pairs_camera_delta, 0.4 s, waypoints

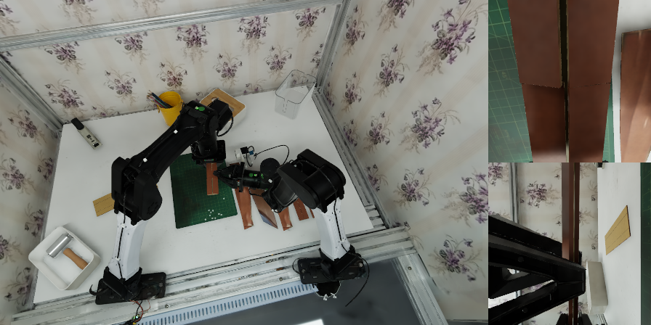R -88 39 860, -99 -13 11, 3 52 85, 4. L -109 6 872, 0 52 86, 100 -8 4, 35. Camera 877, -1 -51 -86

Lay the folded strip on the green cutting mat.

R: position x=+0 y=-1 z=-1 rotation rx=-0.1 ry=-0.1 rz=-0.1 grip=+25 | L: position x=+1 y=-2 z=-1 rotation rx=+0.1 ry=-0.2 rz=+0.0 grip=-4
